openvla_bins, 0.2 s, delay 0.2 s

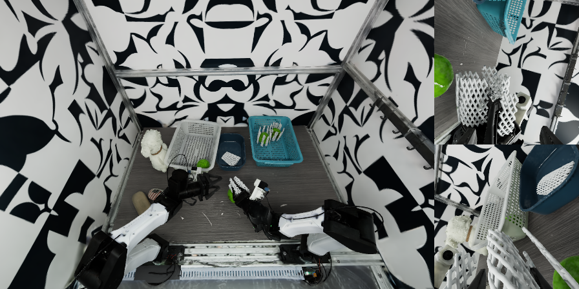R 87 194 823, -42 -58 70, 52 48 71, 40. L 4 166 788, 89 -13 44, 16 -81 -56, 52. Camera 907, 0 -63 -78

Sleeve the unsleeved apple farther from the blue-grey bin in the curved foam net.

128 128 128 128 128 128 116 135 126 132 129 127 129 94
